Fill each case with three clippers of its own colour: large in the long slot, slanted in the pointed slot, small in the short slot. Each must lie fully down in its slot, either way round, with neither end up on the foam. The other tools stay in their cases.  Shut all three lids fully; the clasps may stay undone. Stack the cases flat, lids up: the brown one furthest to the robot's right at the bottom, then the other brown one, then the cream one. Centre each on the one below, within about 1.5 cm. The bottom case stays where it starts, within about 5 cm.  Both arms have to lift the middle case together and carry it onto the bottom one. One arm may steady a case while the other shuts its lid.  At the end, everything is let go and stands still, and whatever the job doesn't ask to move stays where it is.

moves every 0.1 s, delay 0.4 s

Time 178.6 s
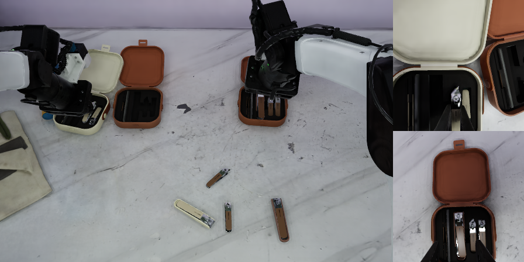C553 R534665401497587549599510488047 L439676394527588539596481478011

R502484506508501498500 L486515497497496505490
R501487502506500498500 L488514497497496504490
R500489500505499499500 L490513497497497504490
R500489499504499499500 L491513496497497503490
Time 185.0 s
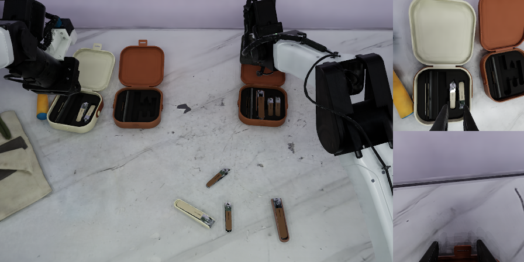C553 R537677443508567574599499489044 L434662396521589541597486481017

R501516497497499500500 L502499501
R501515497497500500500
R501516497497500500500 L502499500
R501515497497500499500
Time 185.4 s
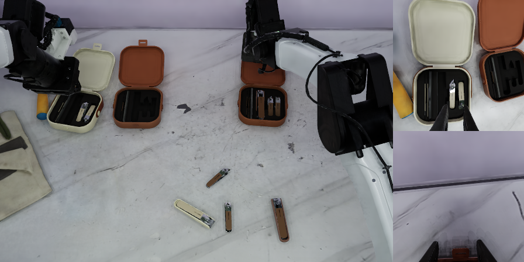C553 R538676444508567574599500489044 L434662396521589541597486481017

R501515497497500499500
R501515497
R501515497
R501515497
R501514498
R501512498
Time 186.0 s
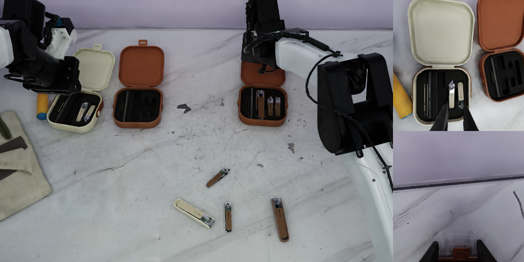C553 R538677444508567574599500490044 L435662396521589541597485481017

R501512498
R501519497497500499500
R502526496496500499500
R502527496496500499500
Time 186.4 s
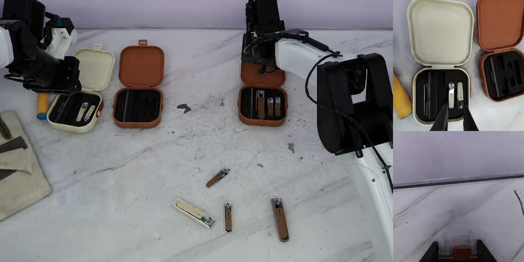C553 R538677444508568573599500490044 L435662396522589541597485481017

R502523496496500499500
R501513496497500499500
R500505498498500500500
R501505498
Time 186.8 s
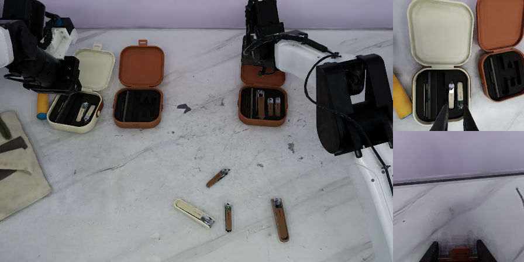C553 R538679444508568573599499490044 L435662396522589541597485481017

R501505498
R500506498
R500506498
R501506498
R500505498
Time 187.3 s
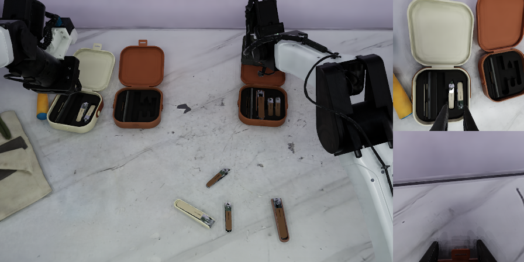C553 R538679444508568573599499490044 L435662396522589541597485481017

R500505498
R501506498
R500505498
R500505498
R501505498
R501505498
R500505498
R500505498
R500505498
R501506498
R500506498
R500505498
R501505498
R501505498
R501505498
R500506498
R500505498
R500505498
R500505498
R500505498499500500470
R500505498499500500470
R501505498499500500483
R501505498499500500494
R501505498499500500494
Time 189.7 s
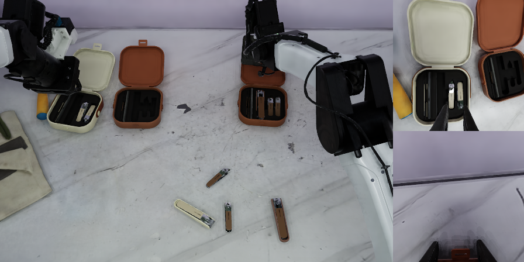C553 R538679444508568573599499490038 L435662396522589541597485481017

R501505498499500500494
R500505498499500500504
R501505498
R501491501501500500500
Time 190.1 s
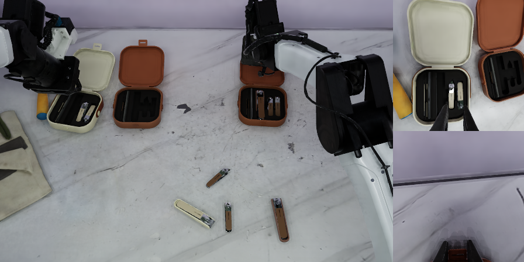C553 R538679444508568573599499490021 L435662396522589541597485481017

R501477504503500499500
R500457507509501500500
R500437510515501500500
R500435499515501500500
R500434488515500499500
R499442491513500499500
R497452500512500499500
R494463507511500500500
R495470505509500500500
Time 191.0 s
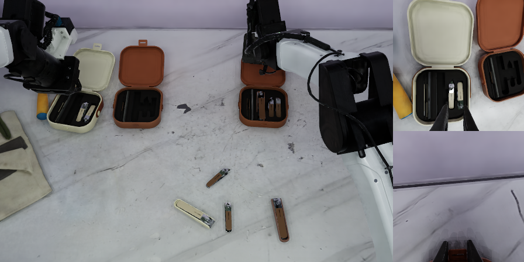C553 R539675442508567574599499490021 L435662396522589541597485481017

R495471504509501500500
R495471504508501500500
R495471504508501500500
R495471504508500500500
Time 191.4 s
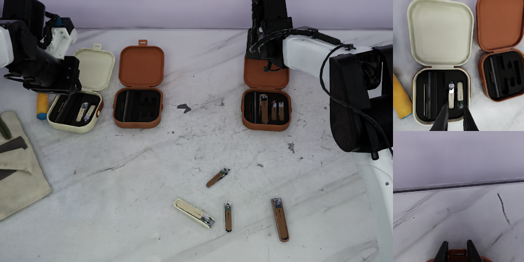C553 R540669440508564577599499490021 L435662396522589541597485481017

R495471504508500500500
R495471504508501500500
R495471504508501500500
R495471504508501500500
R495471504508500500500
R495471504508500500500
R495472504507500500500
R495472503507500500500
R496472503507500501500
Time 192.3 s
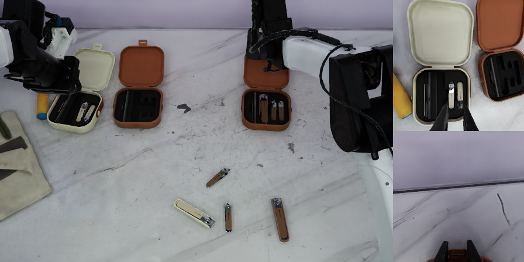C553 R540669440509563577599499490021 L435662396522589541597485481017

R496473503507500501500
R495473503507500501500
R496473504506500501500
R496473504506500501500
R496473504506500501500
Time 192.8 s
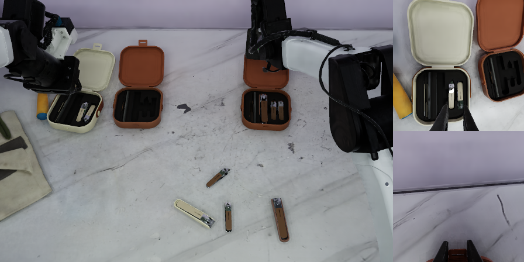C553 R540669440509563577599498490021 L435662396522589541597485481017

R496473504506500501500
R496473504506500501500
R496473504506501501500
R496474503506500501500
R497478503505500501500
R498484503504500500500
R498470502512501500500
R498453501521502500500
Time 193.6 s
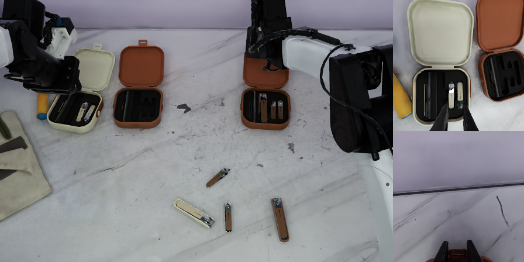C553 R539667440509562578599499490021 L435662396522589541597485481017

R497441492526502500500
R496434486528502500500
R497435479528502501500
R498439475529502501500
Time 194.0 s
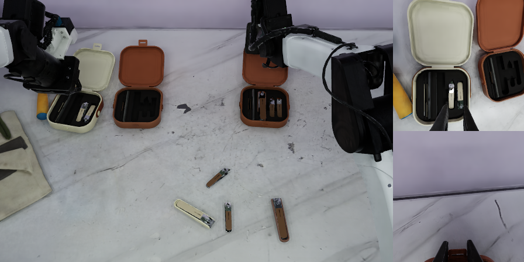C553 R539663440509558581599499490021 L435662396522589541597485481017

R498448470528502501500
R498455466528502501500
R498468462526502501500
R498479458523502501500
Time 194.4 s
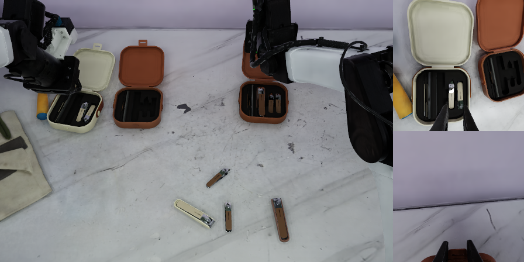C553 R538652434510544589599499489021 L435662396522589541597485481017

R498487458519502501500
R498491458516501501500
R497493461512500501500
R496496463509499501500
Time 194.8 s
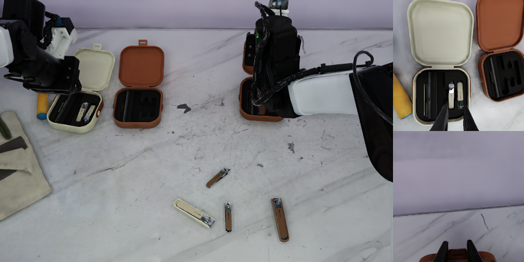C553 R537643420511522597599499489021 L435662396522589541597485481017

R498509475500500500516
R500524485492500498516
R501519489483499500514
R501516485475498501500
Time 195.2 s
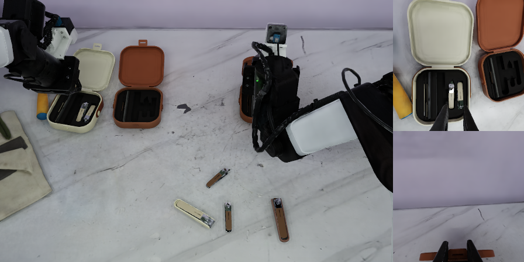C553 R535646406511513599599497490021 L435662396522589541597485481017

R503525496467499501500
R504536510462500502500
R505551512458501502500
R510566502453502501500
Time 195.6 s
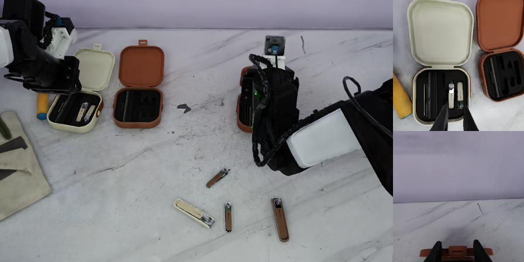C553 R534648401510516598599496490036 L435662396522589541597485481017

R508576484451501501500
R504576473452501502500
R501565461458501503500
R500556455462501503500
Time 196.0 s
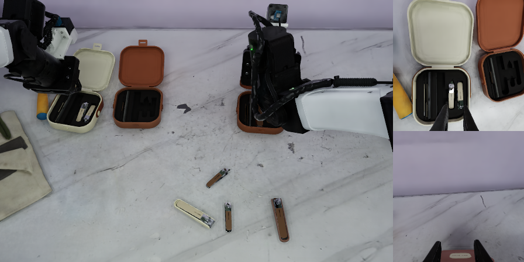C553 R534644407509541591600500491038 L435662396522589541597485481017

R501560456467501502500
R501563463470501501500
R502562473476501500500
R502560479479501500500
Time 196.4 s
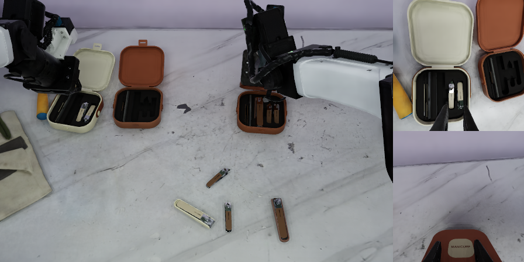C553 R533655403506569572600500491038 L435662396522589541597485481017

R504552483483502499500
R505546486486502499500
R505536489489502499500
R505529491491502499500
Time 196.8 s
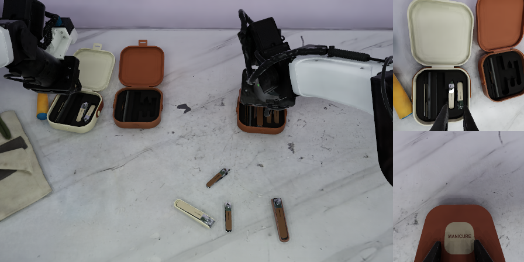C553 R533667395505583556600500491038 L435662396522589541597485481017

R505525491492502499500
R505525491492502499500
R505525491492502499500
R505525491492502499500
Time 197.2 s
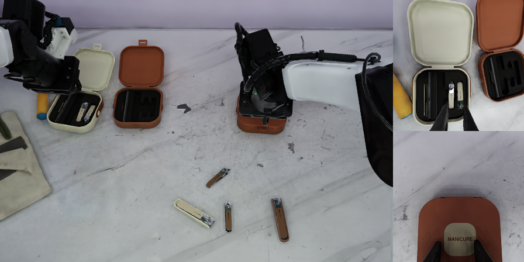C553 R533673393505587550600499492038 L435661396522589541597485481017

R504525491492502499500
R505525491492502499500
R505524490492501499500
R506524488492501498500
R506524488492501498500
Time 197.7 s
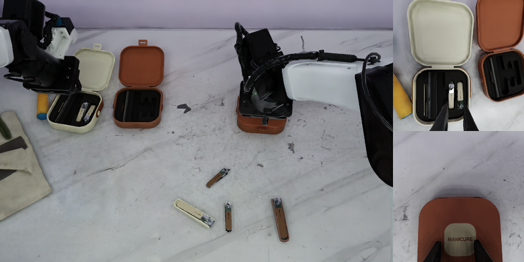C553 R533673394505587550600499491038 L435661396522589541597485481017

R506513491492501498500 L511501491500499500500
R505501493492500498500 L523502483500498500500
R503480498492500498500 L542504467501496501500
R502459502493500499500 L553505458501494501500
R517454493499495500500 L557506454502491502500
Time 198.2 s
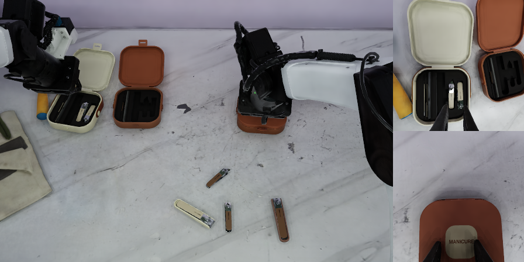C553 R533673394505586550600500490038 L435661396522588541597485481017

R535463478503490499500 L556505457503489502500
R555481457504484498500 L554507459504487502505
R558481459510480500500 L552508459504485502505
R551478467516477503500 L551509459504484502500
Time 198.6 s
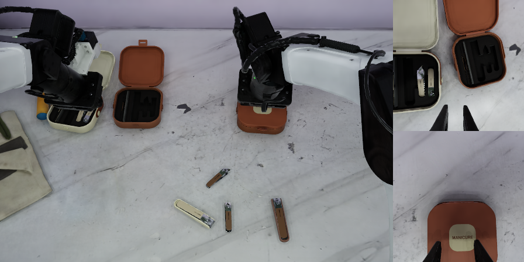C553 R532666396504588547600500491038 L450662384523589540596485478017

R545479473519475503500 L550508459504483502500
R533480481519476503500 L549508459504483502500
R523482487517478502500 L547509458503482503500
R507484497513482501500 L546511458503482504505
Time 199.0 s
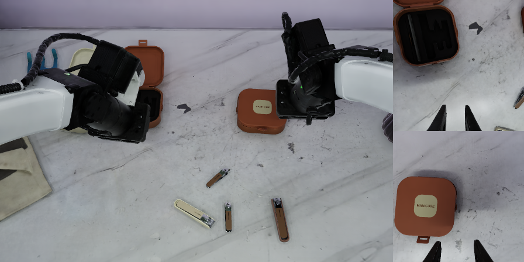C553 R551662381501588547600499500038 L473662367521588542597487479021

R497487502509486501500 L547513459502482505505
R491489504507490501500 L545516460502482506500
R493492502505494501500 L542517461503482506500
R495493501505496500500 L523527474503484507500
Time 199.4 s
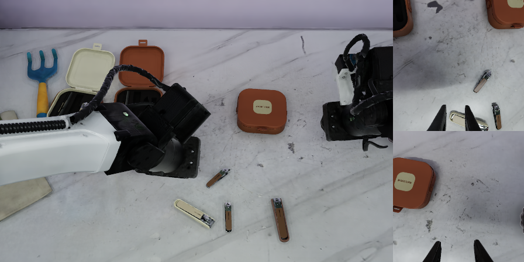C553 R566660372491582557599501514038 L495662350519587546598487483022

R497493501504497500500 L506536487503486507500
R497494500504497500500 L489532500502489507500
R497493500504497500500 L485522508503490506500
R497493500504497500500 L487514508503493505500
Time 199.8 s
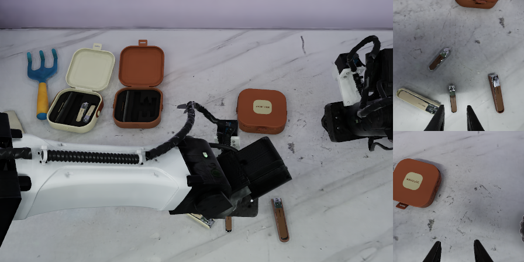C553 R565658373486580559598501521038 L516663334516586548599487490026

R497493500504497500500 L487513507503495506500
R497493500504497500500 L487513507503496506500
R497493500504498501500 L488513506503496506500
R497493500503498501500 L488513506502496506500
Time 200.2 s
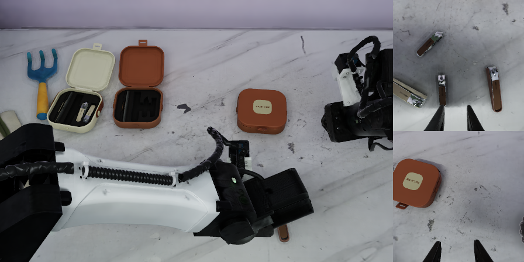C553 R565659373486580559598500522038 L519668330512586549599489496026

R497493500503498501500 L488513506502496506500
R497493500503498501500 L488513506502496506500
R497493500503498501500 L488513506502496506500
R497493500503498501500 L488513506502496506500
R498494500503498500500 L488513506502496506500
R499496500503498500500 L488513506502497506500
L489513505502497506500
L489512505502497506500
L489512505502497506500
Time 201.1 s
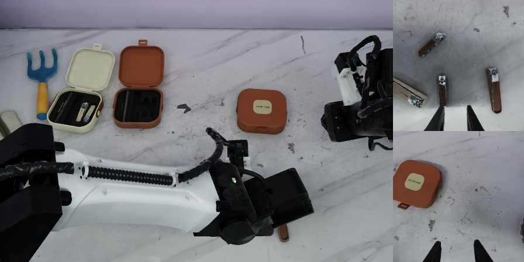C553 R564658373486579560597501523038 L519668330511586550599488498026

L490511504501498505500
L490511504501498505500
L490511504501498505500
L490511504501498505500
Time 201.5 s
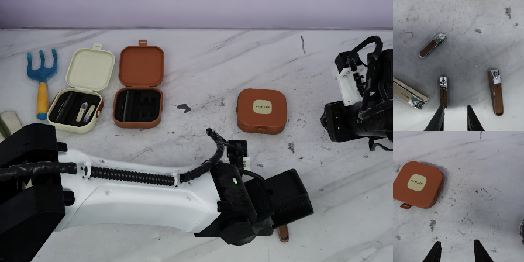C553 R564657373485578561597500524038 L518669331510586550599489498026

L490511504501498505500
L490511504501498505500
L491510503501498505500
L492508501500499504500
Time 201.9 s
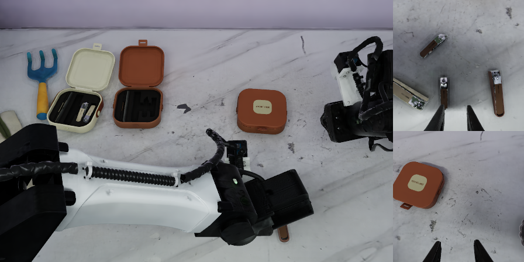C553 R564657373484578561597500525038 L518669331510586551599489498026

L495504500
L496502500
L496502499
L496502499
L496502499
